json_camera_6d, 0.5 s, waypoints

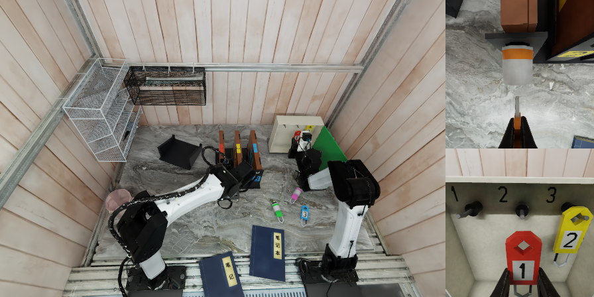R 352 -40 990, 1 -75 66, 100 1 -1, 29. L 1 169 820, -8 25 97, 100 1 8, 5. Camera 878, 1 -62 -78
{"right": {"position": [0.352, -0.040, 0.990], "rotation": [0.001, -0.661, -0.750, 1.000, 0.010, -0.008], "gripper": 0.029}, "left": {"position": [0.001, 0.169, 0.820], "rotation": [-0.015, -0.969, 0.245, 0.997, 0.005, 0.083], "gripper": 0.005}}

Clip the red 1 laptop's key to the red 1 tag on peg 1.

{"right": {"position": [0.352, -0.035, 0.959], "rotation": [0.003, -0.623, -0.782, 1.000, 0.019, -0.012], "gripper": 0.000}, "left": {"position": [0.001, 0.169, 0.820], "rotation": [-0.014, -0.969, 0.245, 0.996, 0.007, 0.085], "gripper": 0.000}}
